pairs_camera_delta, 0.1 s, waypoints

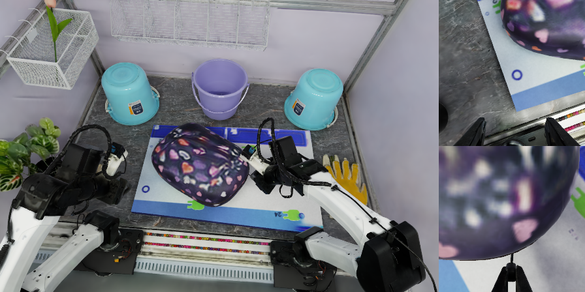R 116 102 840, -46 16 87, 61 -66 44, 9. L -288 108 730, 19 7 98, 91 36 -20, 57. Camera 865, 2 -53 -85

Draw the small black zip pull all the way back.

R: position x=+1 y=-2 z=-3 rotation rx=+0.0 ry=+0.2 rz=-0.5 grip=-4 | L: position x=+0 y=+0 z=+0 rotation rx=-0.4 ry=-0.1 rz=+0.3 grip=+1
